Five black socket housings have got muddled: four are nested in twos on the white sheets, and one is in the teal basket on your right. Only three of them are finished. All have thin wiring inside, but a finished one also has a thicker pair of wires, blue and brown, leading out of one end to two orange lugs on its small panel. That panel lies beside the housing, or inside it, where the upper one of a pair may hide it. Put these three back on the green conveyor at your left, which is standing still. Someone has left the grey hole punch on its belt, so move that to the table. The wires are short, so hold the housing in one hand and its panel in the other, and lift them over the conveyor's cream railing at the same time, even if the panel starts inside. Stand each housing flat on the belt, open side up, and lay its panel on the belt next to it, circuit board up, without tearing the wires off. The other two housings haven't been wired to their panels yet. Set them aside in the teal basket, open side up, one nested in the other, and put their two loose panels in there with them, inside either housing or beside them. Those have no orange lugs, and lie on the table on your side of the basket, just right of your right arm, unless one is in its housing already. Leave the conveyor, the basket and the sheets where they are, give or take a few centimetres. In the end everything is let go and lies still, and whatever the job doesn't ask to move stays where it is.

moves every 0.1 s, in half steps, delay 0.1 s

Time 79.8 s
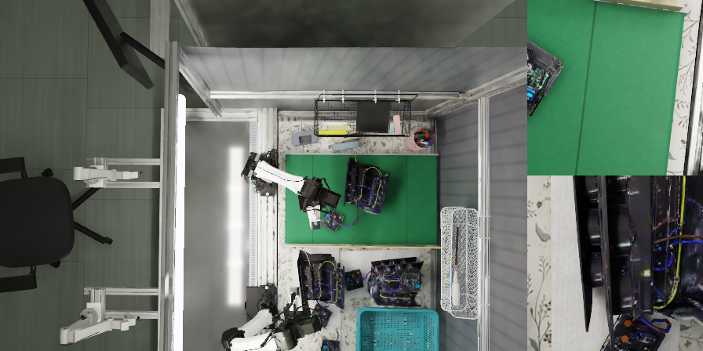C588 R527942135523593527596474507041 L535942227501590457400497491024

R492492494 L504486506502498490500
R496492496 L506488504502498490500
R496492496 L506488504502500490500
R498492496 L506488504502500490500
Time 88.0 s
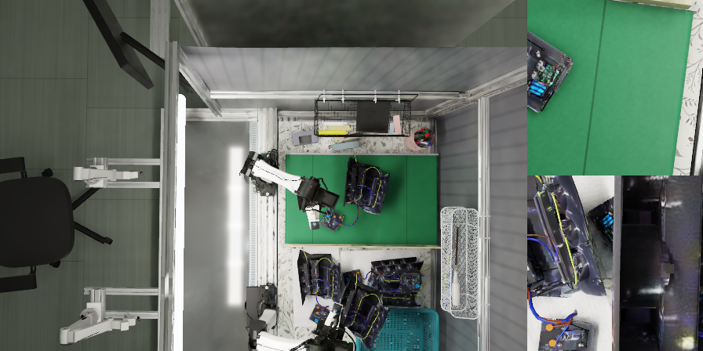C588 R564928125536588531591475466003 L536941227506591458401502490024

R561482445496540498498
R565486441496542498498
R573488437494546496498
R565490443494540496498
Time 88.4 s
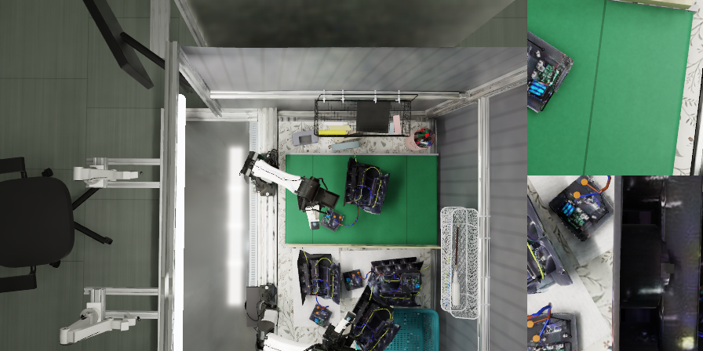C588 R573926118541588524583475450003 L536941227506591458401502490024

R571496439492544494498
R577496433492550492498
R567496443492542492498
R575498439490546490498
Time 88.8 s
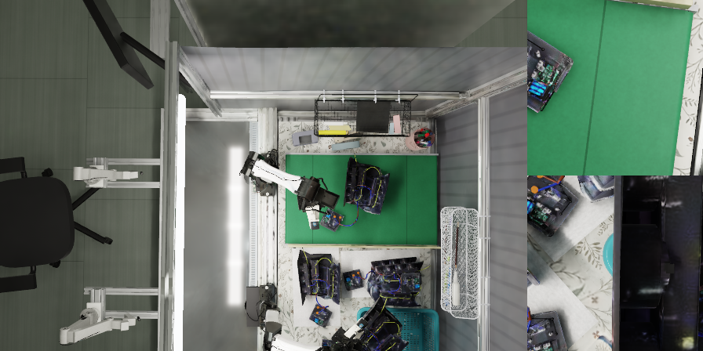C588 R582926112543589515572476435003 L536941227506591458401502490024

R581502436490550490498
R593510432490558490498
R603516432490562490498
R603528438492562490498
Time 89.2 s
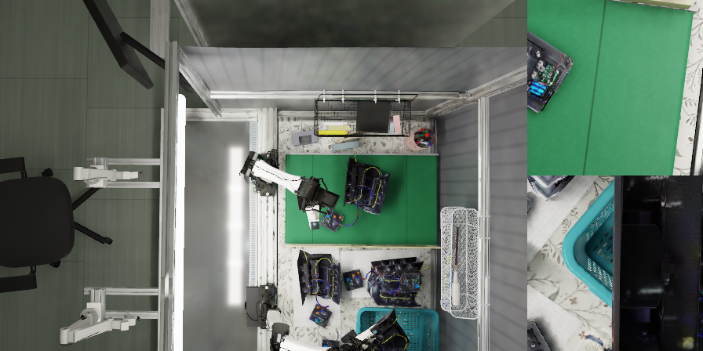C588 R592929105544590504556476421003 L536941227506591458401502490024

R599532446492562490498
R579522458492548488498
R575526467492546490498
R573532469492546490498
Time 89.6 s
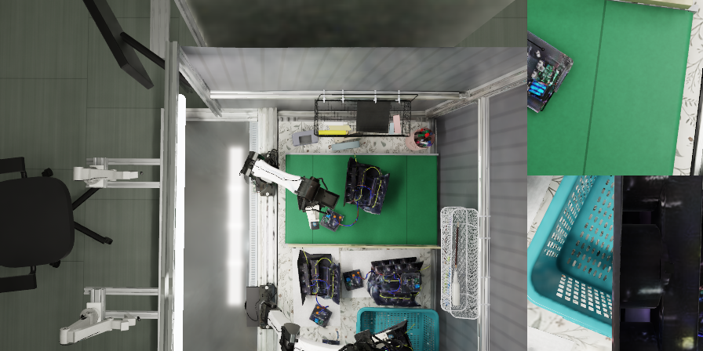C588 R603937102542591496539479410003 L536941227506591458401502490024

R575538471492546490498
R574554475490544492498
R570562475490542494498
R568564477488542492498
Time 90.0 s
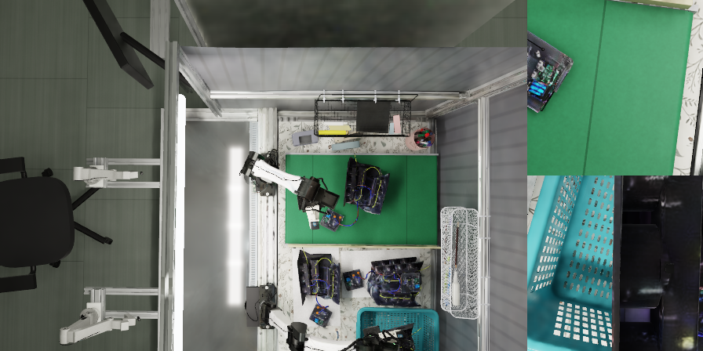C588 R612946102539592492524481405003 L536941227506591458401502490024

R553546473488534492498
R545554471486530492498
R539566471484528494498
R539584471484528496498
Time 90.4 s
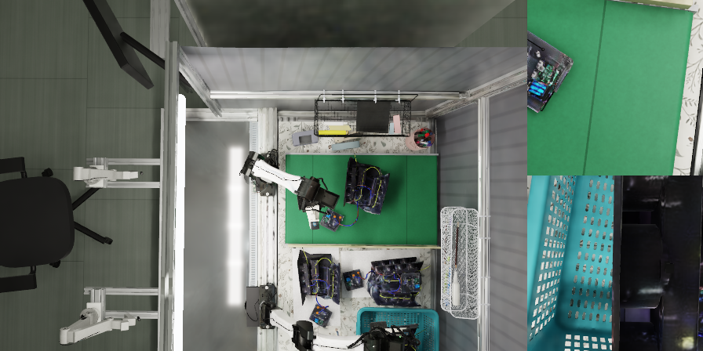C588 R618954103539591489513482402003 L536941227506591458401502490024

R533570473484522496498
R525574472484518496498
R519572468482514494498
R517568466482512492498
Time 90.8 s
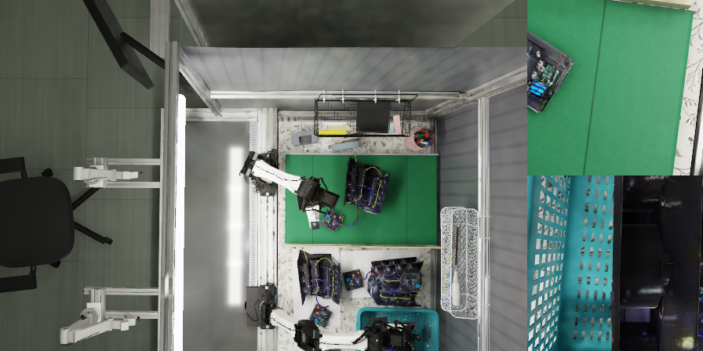C588 R620968103536592487508483402003 L536941227506591458401502490024

R513558468482512492498
R513546468482512490498
R513528468482510490498
R509520468482510490498
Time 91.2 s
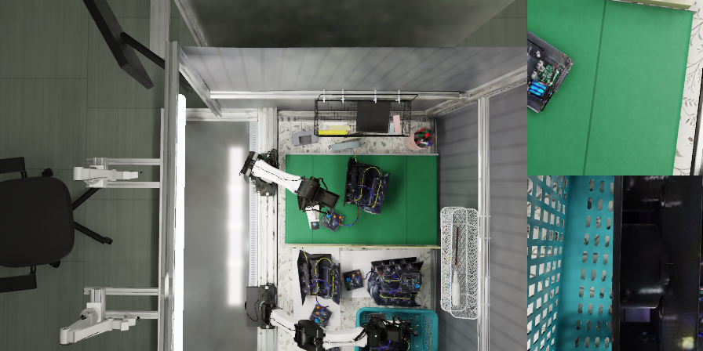C588 R620977103536593487507483402003 L536941227506591458401502490024

R507514468482510492498
R505512468482510492498
R503508468482510494498
R503504470484508494521
